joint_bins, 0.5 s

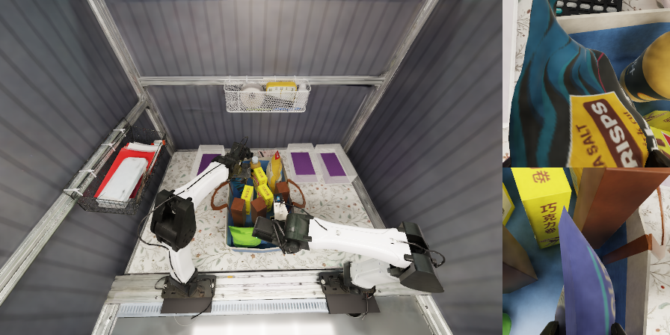R joints 71 89 71 -63 41 61, 198 -59 168, 64 -11 -76, 6 -98 19, 30. L joints -26 109 91 -40 -14 -19, 454 122 152, 56 -3 -83, -6 -100 0, 79. Camera -50 61 797, 63 -1 -77, -2 -100 -1

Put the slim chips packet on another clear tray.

124 118 185 85 115 109 66 132 130 190 66 136 134 206
